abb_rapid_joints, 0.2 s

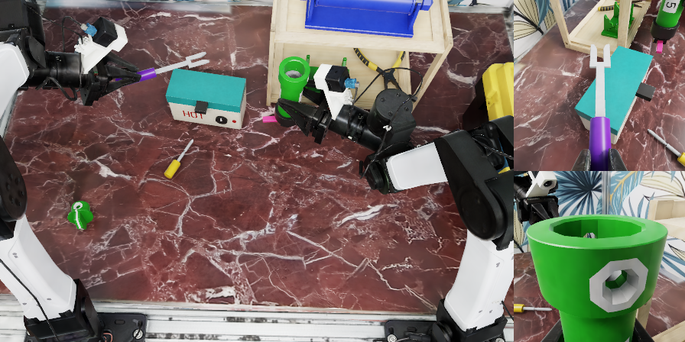R joints 20 114 44 71 -42 1, 400 -35 149, 47 88 0, 88 -47 0, 40. L joints 13 110 83 -44 58 71, 431 249 157, 33 -80 -50, -93 -35 -5, 16. Camera -49 19 822, 41 0 -91, 2 -100 1
T_ROB_R: MoveAbsJ [20.3,114.1,44.2,71.4,-42.2,0.6], vmax, fine, tool0;
T_ROB_R: g_MoveTo 39.9;
T_ROB_L: MoveAbsJ [12.6,109.6,83.4,-43.6,58.2,71.3], vmax, fine, tool0;
T_ROB_L: g_MoveTo 16.0;

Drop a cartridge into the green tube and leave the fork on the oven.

T_ROB_R: g_MoveTo 0.0;
T_ROB_L: MoveAbsJ [7.5,115.4,90.9,-50.2,57.1,73.8], vmax, fine, tool0;
T_ROB_L: g_MoveTo 0.0;
